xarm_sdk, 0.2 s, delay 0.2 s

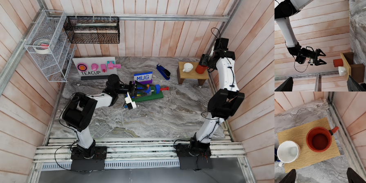R 472 -430 242, 55 -19 -82, -36 -93 -3, 79. L 280 -20 229, -14 -99 1, 18 -3 -98, 80. Camera -180 50 950, 54 -3 -84, -3 -100 2
right.set_servo_cartesian([472.0, -429.5, 241.7, -178.1, -35.3, -22.2])
right.set_gripper_position(714)
left.set_servo_cartesian([280.5, -20.0, 228.9, -89.5, 10.2, 172.2])
left.set_gripper_position(722)

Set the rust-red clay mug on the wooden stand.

right.set_servo_cartesian([471.0, -426.0, 251.7, -178.0, -36.3, -21.8])
right.set_gripper_position(721)
left.set_servo_cartesian([280.4, -20.0, 228.8, -89.6, 10.2, 172.2])
left.set_gripper_position(724)
